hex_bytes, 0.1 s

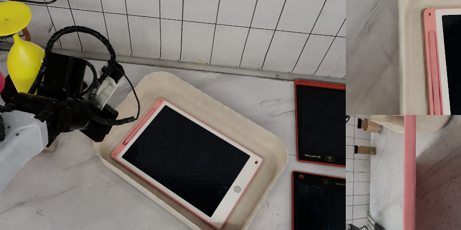R 175 632 -7, -69 42 58, 47 88 -7, 13. L -130 690 400, 35 82 45, 80 -1 -60, 3. Camera 766, 1 86 51, 100 -1 0

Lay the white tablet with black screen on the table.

7F485881B7D78067EC9D3800800800800800800FFF
